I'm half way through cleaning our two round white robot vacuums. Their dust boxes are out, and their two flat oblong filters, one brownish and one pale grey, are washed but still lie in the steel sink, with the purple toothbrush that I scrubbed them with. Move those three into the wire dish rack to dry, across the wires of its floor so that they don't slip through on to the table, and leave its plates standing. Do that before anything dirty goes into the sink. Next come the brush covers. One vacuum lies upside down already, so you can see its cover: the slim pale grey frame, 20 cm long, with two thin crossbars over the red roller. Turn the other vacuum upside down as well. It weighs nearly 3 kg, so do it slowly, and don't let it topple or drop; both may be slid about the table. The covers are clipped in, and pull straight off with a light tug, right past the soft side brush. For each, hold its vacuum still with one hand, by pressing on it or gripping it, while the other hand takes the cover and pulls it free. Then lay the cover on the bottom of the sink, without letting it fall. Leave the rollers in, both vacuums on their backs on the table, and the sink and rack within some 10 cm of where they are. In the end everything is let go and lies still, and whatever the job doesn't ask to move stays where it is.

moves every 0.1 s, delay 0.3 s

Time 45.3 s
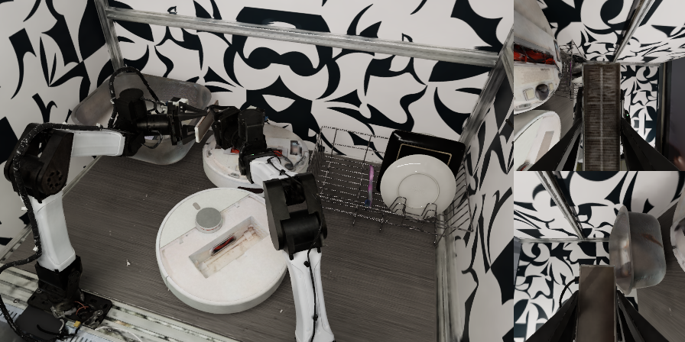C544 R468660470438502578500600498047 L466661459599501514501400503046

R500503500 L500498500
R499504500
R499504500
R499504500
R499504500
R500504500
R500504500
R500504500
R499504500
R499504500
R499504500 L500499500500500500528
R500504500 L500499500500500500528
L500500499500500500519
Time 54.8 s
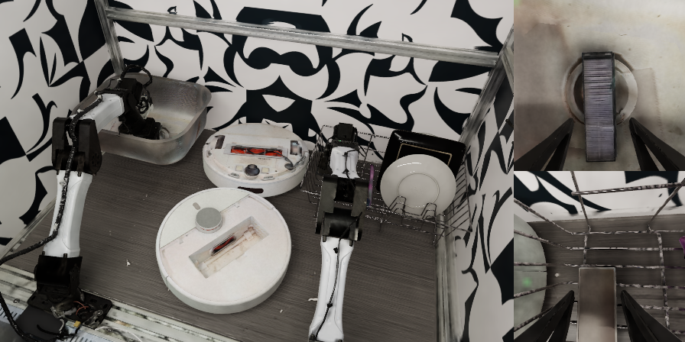C544 R561721471509584554595508471062 L403716508508592540598500482074

R498496498 L501506506
R498497498 L501503505
R498497498 L500500504
R498496498
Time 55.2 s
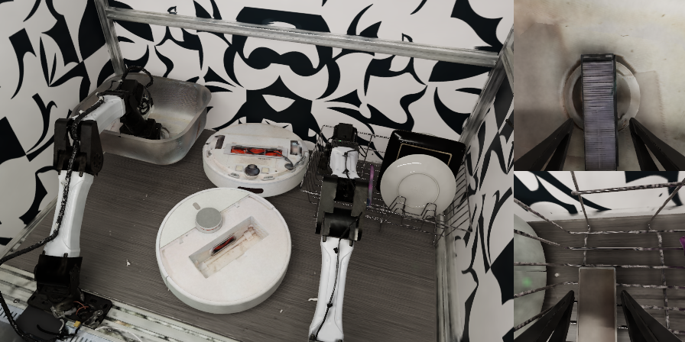C544 R561721471509584554595508471062 L404718509508591540598500482074

R499497498
R499497498
R500497498
R500497498
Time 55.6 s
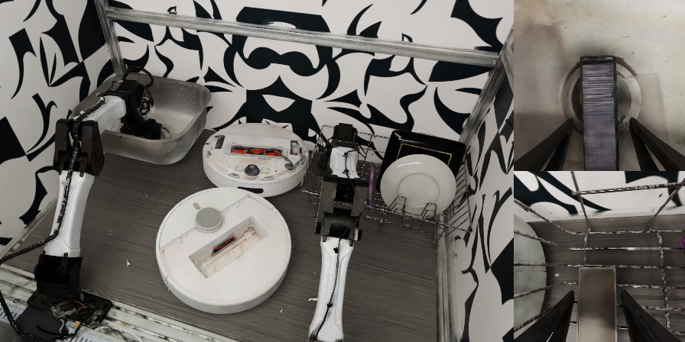C544 R561721471509583554595508471062 L404718510508591540598500482074

R500498499
hold
hold
hold
R500484501 L500500500500500500461
